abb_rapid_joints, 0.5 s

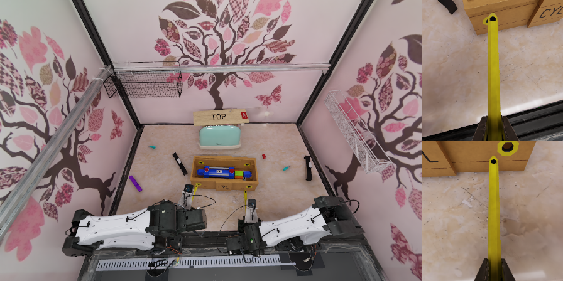R joints 97 89 49 -60 41 106, 86 -89 72, 66 -6 -74, -10 -99 -1, 12. L joints -83 52 51 -78 -29 -65, 98 172 164, 51 -10 -85, -27 -96 -5, 12. Camera -128 71 888, 64 -1 -77, -2 -100 -1
T_ROB_R: MoveAbsJ [96.6,89.1,48.9,-60.0,41.1,106.3], vmax, fine, tool0;
T_ROB_R: g_MoveTo 11.9;
T_ROB_L: MoveAbsJ [-83.3,52.5,50.9,-78.3,-29.4,-64.8], vmax, fine, tool0;
T_ROB_L: g_MoveTo 12.1;

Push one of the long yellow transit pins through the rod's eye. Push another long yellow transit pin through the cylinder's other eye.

T_ROB_R: MoveAbsJ [97.3,86.4,41.2,-56.4,43.7,106.4], vmax, fine, tool0;
T_ROB_R: g_MoveTo 0.0;
T_ROB_L: MoveAbsJ [-94.2,55.8,44.2,-69.4,-40.8,-80.7], vmax, fine, tool0;
T_ROB_L: g_MoveTo 0.5;
